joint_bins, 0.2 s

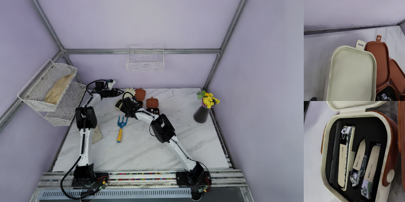R joints 44 150 124 -13 2 66, 496 165 32, 57 52 -64, -15 -70 -70, 0. L joints 3 155 136 -25 55 -7, 639 203 71, 45 -80 -40, -45 -59 66, 68. Camera -119 -56 883, 63 -1 -78, -1 -100 0

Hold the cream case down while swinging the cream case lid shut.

128 128 127 129 129 128 0 128 139 138 133 132 122 183
